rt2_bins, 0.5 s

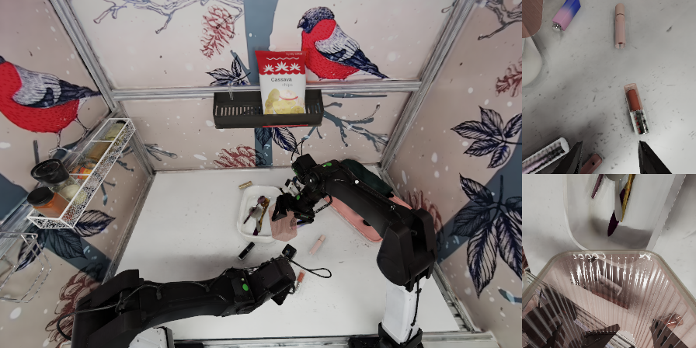R 334 -42 169, -8 54 -84, 5 -84 -54, 68. L 187 -27 89, 49 -43 -76, -67 -75 0, 45. Camera -79 30 817, 70 0 -72, -2 -100 -2

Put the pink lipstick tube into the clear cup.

0 118 91 127 99 70 172 110 128 128 128 128 128 128 122
